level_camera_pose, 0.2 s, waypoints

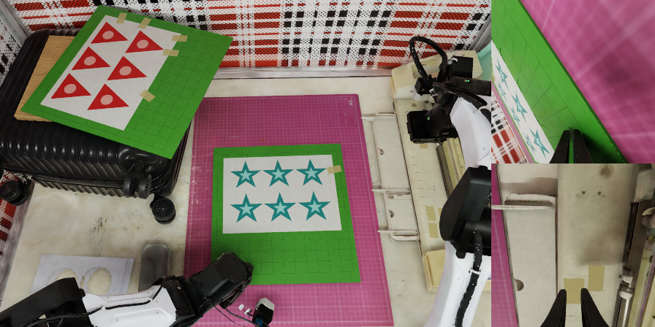R 380 828 495, -2 97 22, 100 1 4, 17. L -30 883 198, 48 75 46, -54 66 -52, 3. Camera 902, -3 89 46, 100 4 0
R595707374498597522600501504017 L493721300548575546446566448003

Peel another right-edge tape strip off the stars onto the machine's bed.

R597712375501597522600500498029 L492722299546577545444564447003
